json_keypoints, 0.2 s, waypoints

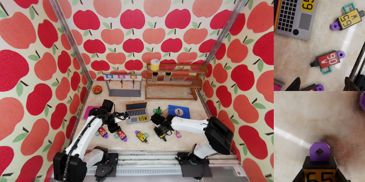R 178 -97 30, 15 5 -99, 50 -86 3, 44. L 186 205 142, 12 -35 -93, -94 -35 1, 70. Camera -131 77 889, 64 0 -77, -1 -100 0
{"right": {"points": [160.1, -103.7, 148.0, 162.2, -69.8, 28.6, 194.3, -125.2, 30.6]}, "left": {"points": [171.1, 247.6, 253.3, 143.9, 189.7, 142.4, 228.0, 221.1, 141.6]}}

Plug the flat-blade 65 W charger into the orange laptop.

{"right": {"points": [161.1, -100.9, 148.1, 174.1, -82.1, 29.9, 184.3, -99.3, 29.9]}}
